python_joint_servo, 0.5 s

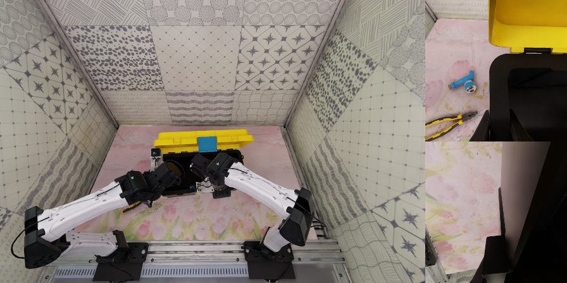R joints 55 89 86 -84 17 -43, 198 -111 195, 25 -13 -96, 96 12 23, 17. L joints -56 73 66 -54 -46 -49, 259 137 232, 77 11 -62, 11 -99 -4, 20. Camera -120 -70 884, 63 -1 -77, -1 -100 0
right.servo_j([0.961, 1.550, 1.496, -1.466, 0.294, -0.743])
right.gripper.move(0.017)
left.servo_j([-0.984, 1.267, 1.143, -0.938, -0.805, -0.850])
left.gripper.move(0.020)

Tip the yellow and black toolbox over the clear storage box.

right.servo_j([0.969, 1.698, 1.486, -1.439, 0.246, -0.799])
right.gripper.move(0.000)
left.servo_j([-0.907, 1.230, 0.877, -0.727, -0.664, -0.893])
left.gripper.move(0.000)
